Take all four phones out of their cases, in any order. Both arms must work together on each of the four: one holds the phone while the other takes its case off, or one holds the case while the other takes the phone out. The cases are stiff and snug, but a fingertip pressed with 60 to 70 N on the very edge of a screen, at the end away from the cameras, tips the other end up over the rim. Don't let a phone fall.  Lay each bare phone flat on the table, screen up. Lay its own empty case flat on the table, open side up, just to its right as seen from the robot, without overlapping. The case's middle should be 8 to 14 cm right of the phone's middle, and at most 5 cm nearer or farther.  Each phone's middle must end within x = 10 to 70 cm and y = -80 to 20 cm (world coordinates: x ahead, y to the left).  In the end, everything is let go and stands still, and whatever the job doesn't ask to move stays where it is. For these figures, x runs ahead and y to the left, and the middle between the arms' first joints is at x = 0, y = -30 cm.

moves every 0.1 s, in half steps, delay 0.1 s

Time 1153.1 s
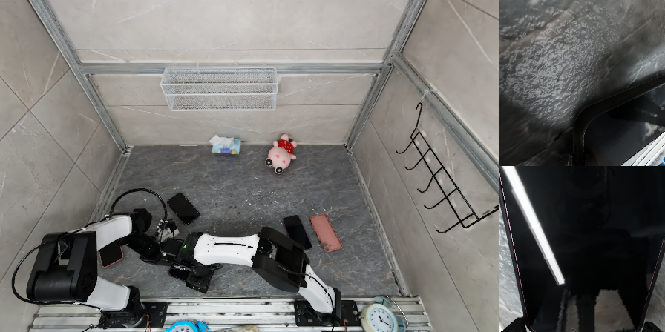C550 R465715307501600499531501595072 L432716317552583478579444476011

R512528497498500492500 L501502495
R512528497498500492500
R512528497498500492500
R512528497498500492500
R512528497498500492500
R512528497498500492500
R512528497498500492500
R512528497498500492500
R512528497498500492500
R512528497498500492500 L497494499
R512528497498500492500 L498486501
R512528497498500492500 L498486501
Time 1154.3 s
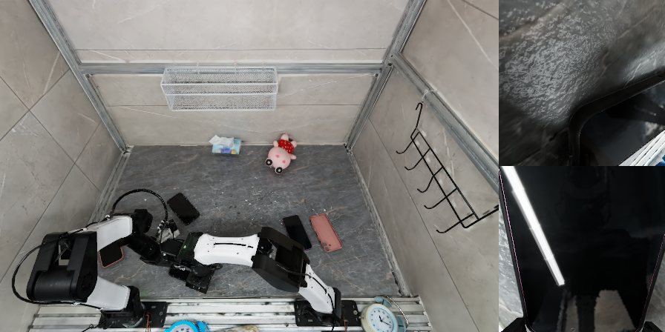C550 R465715307501600499531501595072 L432716317552582477579443476011

R512528497498500492500 L498488501
R512528497498500492500 L497488506
R512528497498500492500 L498490508
R512528497498500492500 L498490508
R512528497498500492500 L498490508
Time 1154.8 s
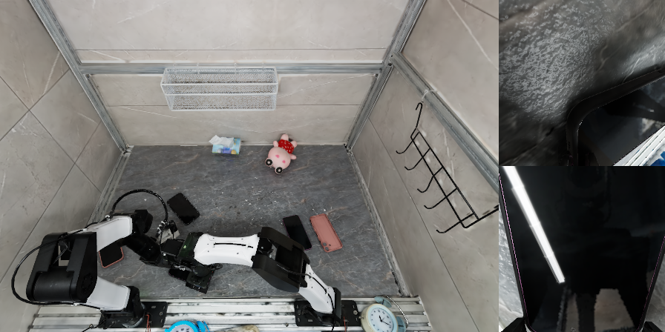C550 R465715307501600499531501595072 L432716316552582476579443476012

R512528497498500492500 L498490508
R512528497498500492500 L499492510
R512528497498500492500 L499494510
R512528497498500492500 L500496512
